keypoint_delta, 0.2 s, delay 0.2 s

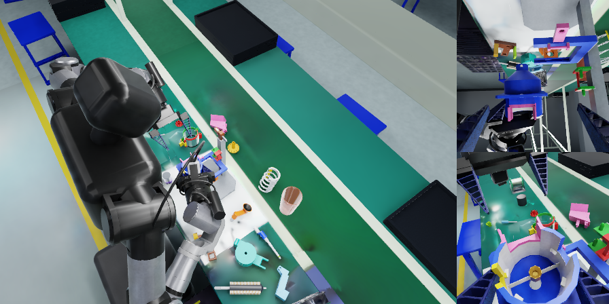R -137 984 553, -26 36 90, 97 7 25, 76. L -195 971 664, 47 63 -61, 80 -2 60, 103. Camera 1228, 0 84 53, 100 0 0

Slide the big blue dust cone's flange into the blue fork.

R473536496519527494491516488 L491513496483528509470520512
